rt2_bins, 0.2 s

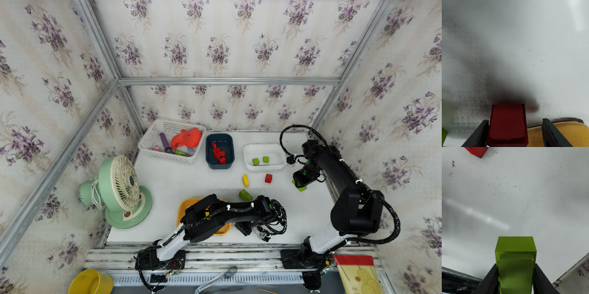R 289 -325 125, 0 0 -100, 46 -89 0, 31. L 145 -43 25, 18 28 -94, -80 60 2, 52. Camera -123 64 889, 64 -1 -77, -1 -100 1

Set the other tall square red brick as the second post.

0 128 128 128 128 128 128 255 128 129 127 128 128 128 109
